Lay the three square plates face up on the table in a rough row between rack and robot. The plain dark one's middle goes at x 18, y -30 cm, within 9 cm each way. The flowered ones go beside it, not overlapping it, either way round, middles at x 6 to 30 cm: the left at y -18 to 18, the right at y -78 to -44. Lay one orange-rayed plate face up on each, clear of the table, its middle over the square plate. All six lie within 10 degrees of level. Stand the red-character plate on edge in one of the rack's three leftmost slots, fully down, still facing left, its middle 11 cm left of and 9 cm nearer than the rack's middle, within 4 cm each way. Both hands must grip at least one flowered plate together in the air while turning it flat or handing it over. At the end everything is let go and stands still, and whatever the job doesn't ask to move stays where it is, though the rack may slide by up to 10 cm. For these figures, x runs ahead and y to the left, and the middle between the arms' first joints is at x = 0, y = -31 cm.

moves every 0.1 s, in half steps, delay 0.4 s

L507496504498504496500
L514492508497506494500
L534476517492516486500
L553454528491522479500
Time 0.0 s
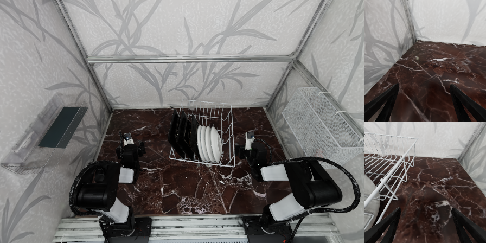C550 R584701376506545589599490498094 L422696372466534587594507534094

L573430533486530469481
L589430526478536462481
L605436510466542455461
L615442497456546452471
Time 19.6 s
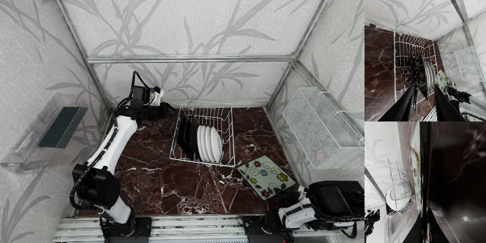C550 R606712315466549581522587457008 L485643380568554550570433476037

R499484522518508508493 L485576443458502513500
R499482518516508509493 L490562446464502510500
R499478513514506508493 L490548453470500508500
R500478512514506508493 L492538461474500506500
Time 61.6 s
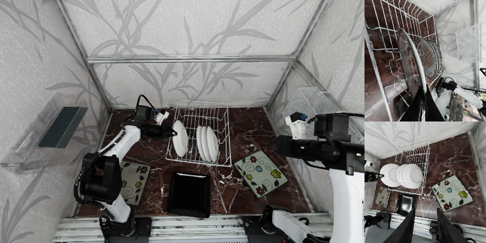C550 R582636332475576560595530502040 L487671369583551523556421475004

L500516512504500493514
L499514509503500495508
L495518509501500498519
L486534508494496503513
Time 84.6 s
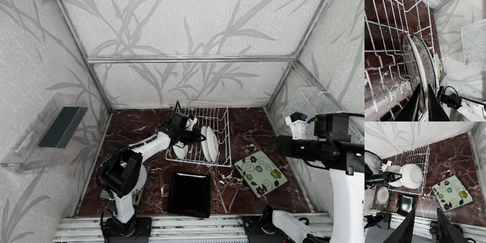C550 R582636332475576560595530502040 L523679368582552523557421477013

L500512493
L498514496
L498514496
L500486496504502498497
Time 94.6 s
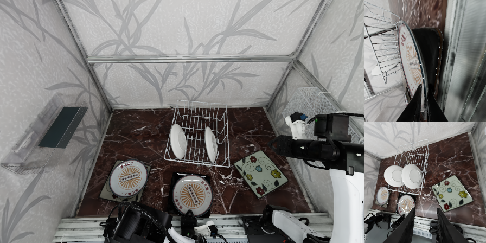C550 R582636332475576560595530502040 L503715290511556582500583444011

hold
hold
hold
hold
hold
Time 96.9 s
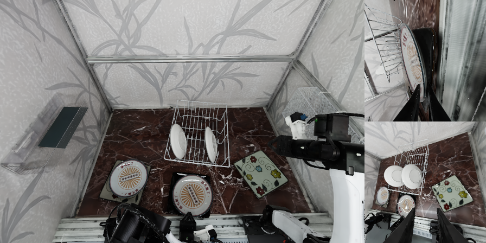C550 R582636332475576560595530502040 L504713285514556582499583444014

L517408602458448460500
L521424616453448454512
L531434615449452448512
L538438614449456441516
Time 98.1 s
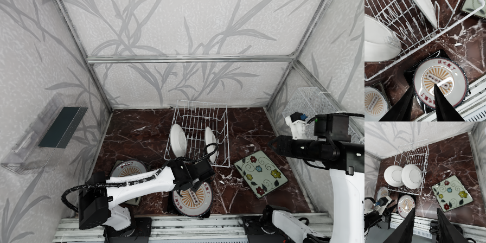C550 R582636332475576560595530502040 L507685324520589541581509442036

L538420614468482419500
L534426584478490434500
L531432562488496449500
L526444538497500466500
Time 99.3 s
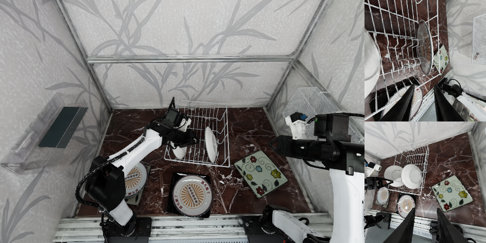C550 R582636332475576560595530502040 L512670357570569520572433482036

L499500506
hold
hold
hold
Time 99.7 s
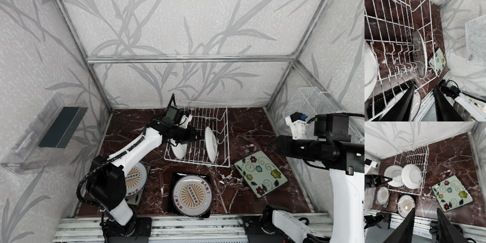C550 R582636332475576560595530502040 L513666360572565523569431479036

hold
L509506501499500502500
L519514504
L538528510498496503500
L552540514497492505500
L557544514498492503500
L550540517499492502500
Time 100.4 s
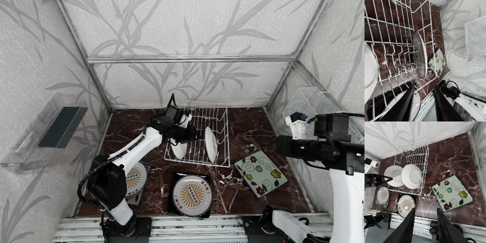C550 R582636332475576560595530502040 L513667361572565524569431479036

L537532519502492501500
L535526520503492499500
L534522517503496490491
L535518515503500479491
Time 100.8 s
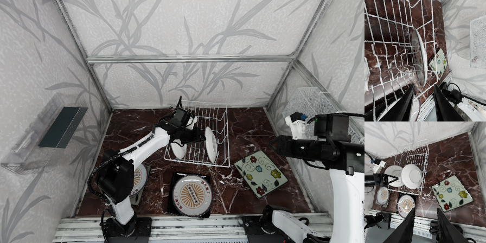C550 R582636332475576560595530502040 L521674362571567522571432481036

L529516510502504473488
L523522500499508469493
L517520494499508478500
L509514496497504485500
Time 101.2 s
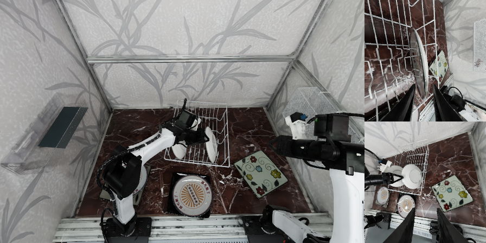C550 R582636332475576560595530502040 L525677365572565524569431481030

L504506498498502492500
L500510496
L497516494496500500479
L495518493496498500479
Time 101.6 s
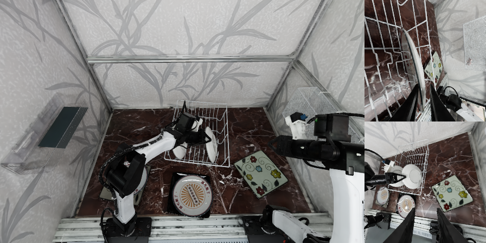C550 R582636332475576560595530502040 L529679365580556522560423477021

L497514494496498500494
L499510495
L498510496
L499510495
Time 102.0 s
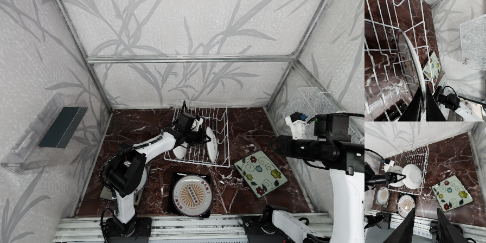C550 R582636332475576560595530502040 L530679366582553521557421477004

L500480496504502498497
L504452498509504492497
L499434497510506487497
L493414496511506485497
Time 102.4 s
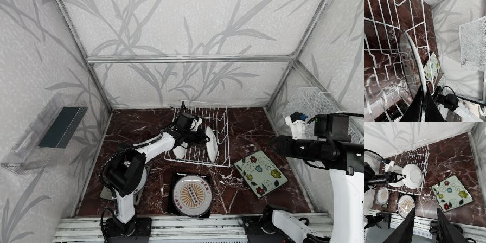C550 R582636332475576560595530502040 L529679366583552521556420478004

L489398496509506484497
L486384492510508483497
L483370497511506481497
L479360504511504481497
L482352508512502484497
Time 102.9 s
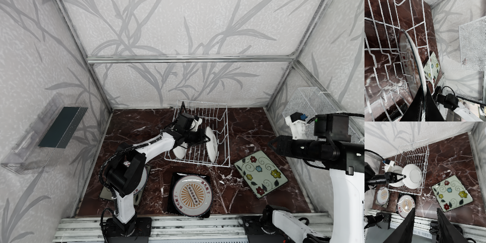C550 R582636332475576560595530502040 L529679365583553520556420479004

L482348508511500485497
L484344504511500488497
L484344500511500493497
L488340500515500495497
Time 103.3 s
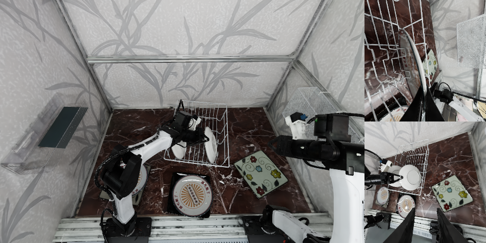C550 R582636332475576560595530502040 L527674364584552517555419481004

L492336502516498496497
L492362502515498497497
L495394501514500499497
L496432500510502499497
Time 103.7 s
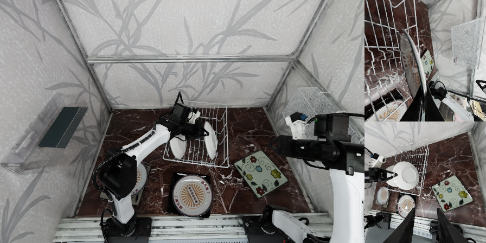C550 R582636332475576560595530502040 L526663365583553517556419483004

L497454501508502498497
L501458503510502494497
L504448505514504492497
L506438506516504488497
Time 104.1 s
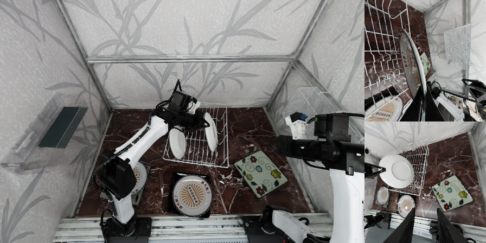C550 R582636332475576560595530502040 L524648365581555520559421483004

L506440506516504488497
L507454504513504489497
L504472500508504491497
L504478498506502494497
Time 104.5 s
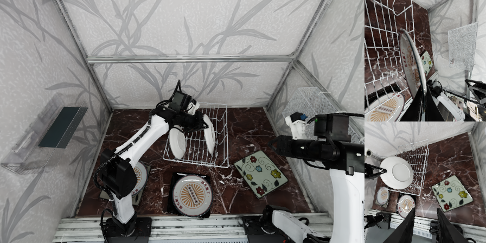C550 R582636332475576560595530502040 L524649365580558519560422484004

L504480498506502494497
L502484497505502496497
L501484498
L499488497
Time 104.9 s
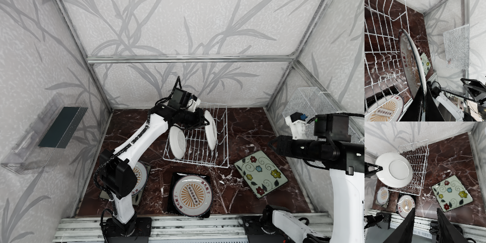C550 R582636332475576560595530502040 L525645366581555520558421480004

L498490496
L498490496
L498492496
L498496499
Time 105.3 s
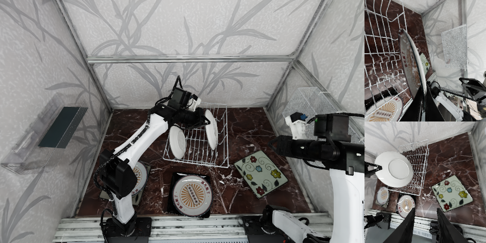C550 R582636332475576560595530502040 L525644366582553520557420479004

hold
L500504500
L502504501
L502504501
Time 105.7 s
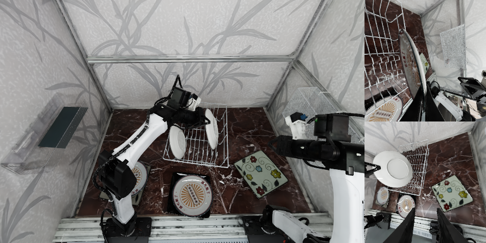C550 R582636332475576560595530502040 L525643366582553521556420478004

L499504502
L499504502
L499504502
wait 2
L500500484506506510497
L500494468512512519497
L500474436528526532497
L502460409542536543497
L500466396552544551497
L491486400555544557497
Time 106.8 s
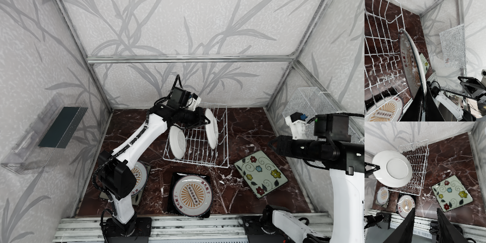C550 R582636332475576560595530502040 L525642365582553521557422475004

L484518419555542561497
L482536439556542562497
L492550461560542560497
L505560480562544557497
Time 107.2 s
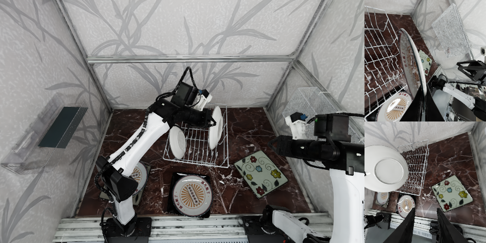C550 R582636332475576560595530502040 L529631352579558518558438447004

L523568497567546552497
L536572509569546549497
L553576524572548544497
L571582534573548537497
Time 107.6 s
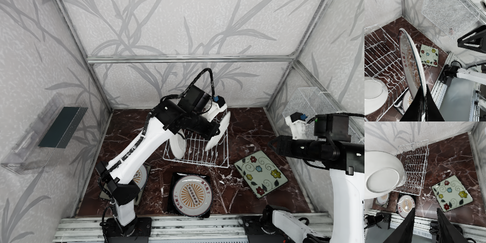C550 R582636332475576560595530502040 L530629340570569519551471419004

L587588541575548530497
L600586543578550524497
L612586542582550515497
L623582539583548508497
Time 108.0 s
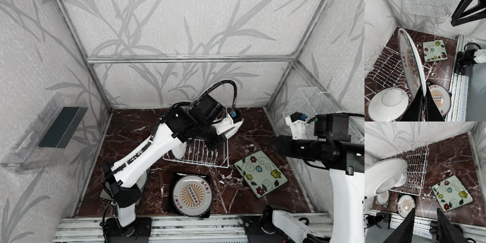C550 R582636332475576560595530502040 L536634336564573524528507404004

L628594525583546504497
L633602514581544500497
L626616498575540502497
L619622490570536503497
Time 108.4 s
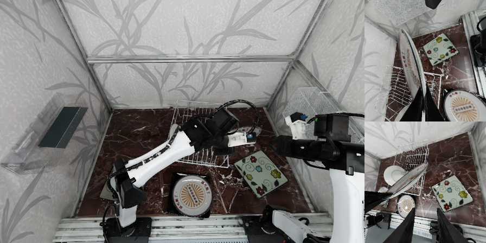C550 R582636332475576560595530502040 L549646337565570528498539408004

L600620491563530502497
L582618494558526503497
L563610504554520503497
L551606511551516504497
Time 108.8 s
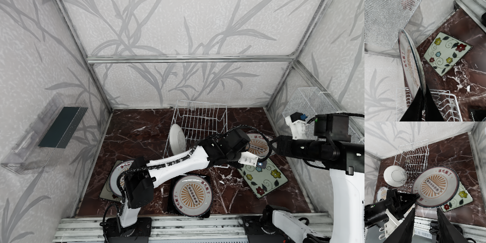C550 R582636332475576560595530502040 L566664334572563530472565430004

L537602516545510503497
L528600516538508501497
L517598514528502500497
L513596514519496499497
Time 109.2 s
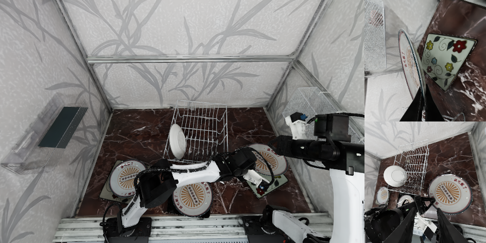C550 R582636332475576560595530502040 L579686329575559529455578457004

L506588513513492498497
L501584510508490498497
L498572508505490499497
L495562509504490500497
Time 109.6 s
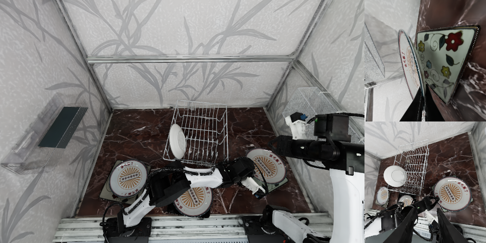C550 R582636332475576560595530502040 L581699329576557531450581470004

L495546509504490500497
L493536508503490499497
L493532508503490499497
L492532507503490499497
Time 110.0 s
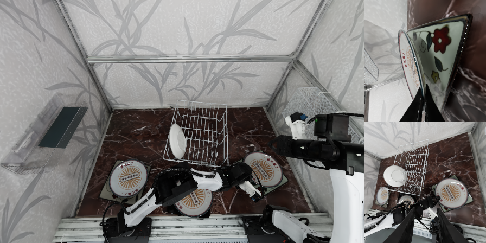C550 R582636332475576560595530502040 L582710330576557531449582472004

L492534507502490501514
L490536506502490501506
L488538505502490504500
L483552502498490511500
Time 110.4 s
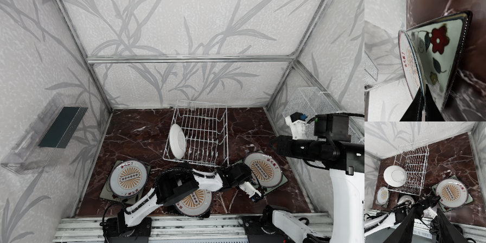C550 R582636332475576560595530502040 L582710330576556531450582473004

L479556500496492514500
L482544499496494511500
L487526499495496509500
L493512500497498505506
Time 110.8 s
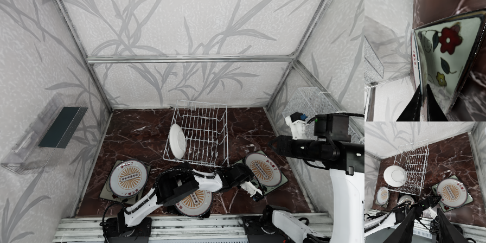C550 R582636332475576560595530502040 L583709331578552535455585474009

L497506498498500503506
L497506498
L497506498
L497506498
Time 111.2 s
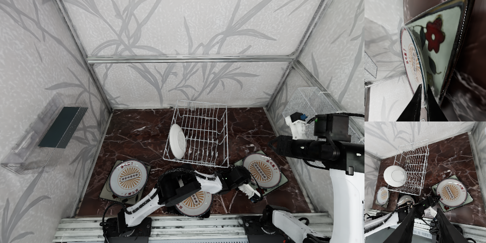C550 R582636332475576560595530502040 L582713331575555536453584472010

L497506498
L497506498
L497504498
hold
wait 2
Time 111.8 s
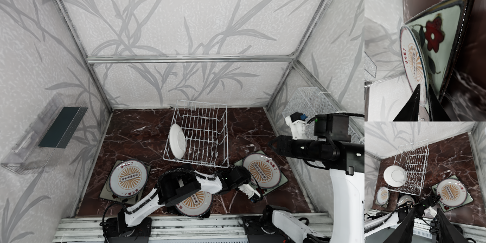C550 R582636332475576560595530502040 L581714331575555536452583472014

hold
hold
L493496496
L487494495499500502500
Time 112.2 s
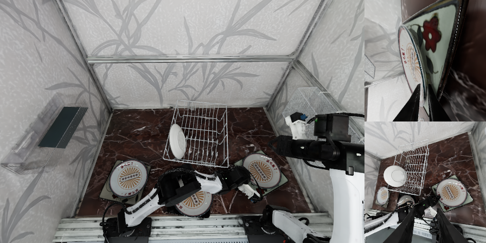C550 R582636332475576560595530502040 L581714331574556536451583472014

L471484486
L456472480
L448450475
L449432476
L456402480499500497511
L462376485500502496511
L462370490501502494517
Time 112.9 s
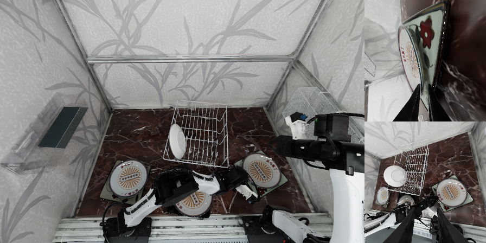C550 R582636332475576560595530502040 L575713329574557536450582471014

L456382493499500497512
L458424492499500502510
L465458493
L474488497497502505500
